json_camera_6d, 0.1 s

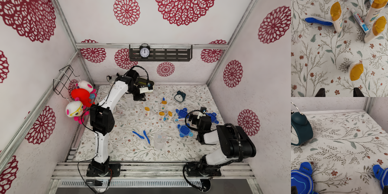R 398 130 916, 20 -50 84, 98 13 -16, 93. L -10 5 864, 55 42 72, 12 82 -56, 32. Camera 879, 0 -64 -77
{"right": {"position": [0.398, 0.130, 0.916], "rotation": [0.029, -0.858, -0.512, 0.979, 0.128, -0.160], "gripper": 0.093}, "left": {"position": [-0.010, 0.005, 0.864], "rotation": [0.830, -0.391, -0.397, 0.115, 0.817, -0.564], "gripper": 0.032}}

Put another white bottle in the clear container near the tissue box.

{"right": {"position": [0.398, 0.130, 0.916], "rotation": [0.029, -0.858, -0.512, 0.979, 0.128, -0.160], "gripper": 0.093}, "left": {"position": [0.058, 0.055, 0.858], "rotation": [0.817, -0.284, -0.502, -0.120, 0.767, -0.630], "gripper": 0.031}}
